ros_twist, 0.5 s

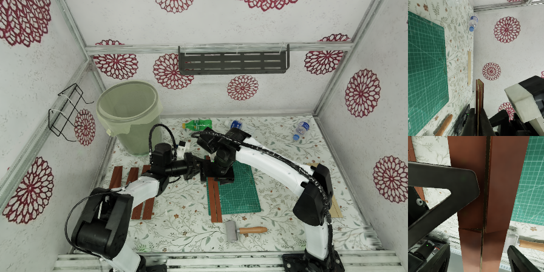R 264 25 176, -1 25 -97, 0 -97 -25, 69. L 338 41 181, 25 -94 -23, -1 -24 97, 4. Camera -104 68 878, 64 -3 -77, -7 -100 -2

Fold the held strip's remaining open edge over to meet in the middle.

right_twist: {linear: {x: 0.002, y: 0.006, z: -0.024}, angular: {x: 0.00, y: 0.00, z: 0.00}}
right_gripper: {position: 0.070}
left_twist: {linear: {x: -0.001, y: 0.000, z: 0.000}, angular: {x: 0.00, y: 0.00, z: 0.00}}
left_gripper: {position: 0.000}
